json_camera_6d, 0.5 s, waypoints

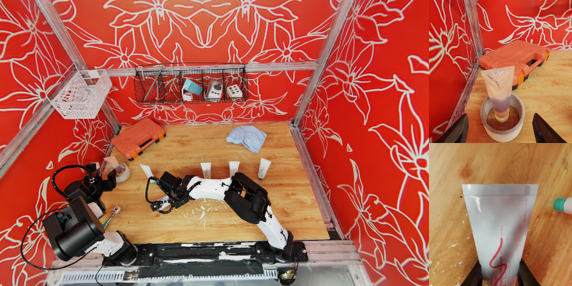R -190 252 886, -37 37 85, -49 -86 16, 38. L -503 136 883, -7 -58 81, 100 -4 6, 70. Camera 888, -3 -64 -77
{"right": {"position": [-0.190, 0.252, 0.886], "rotation": [-0.789, 0.352, -0.503, -0.487, -0.858, 0.164], "gripper": 0.038}, "left": {"position": [-0.503, 0.136, 0.883], "rotation": [0.000, -0.816, -0.578, 0.998, -0.039, 0.056], "gripper": 0.070}}

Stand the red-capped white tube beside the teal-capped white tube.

{"right": {"position": [-0.205, 0.196, 0.865], "rotation": [-0.758, 0.049, -0.651, -0.104, -0.993, 0.046], "gripper": 0.000}, "left": {"position": [-0.503, 0.136, 0.883], "rotation": [0.000, -0.816, -0.578, 0.998, -0.039, 0.056], "gripper": 0.070}}
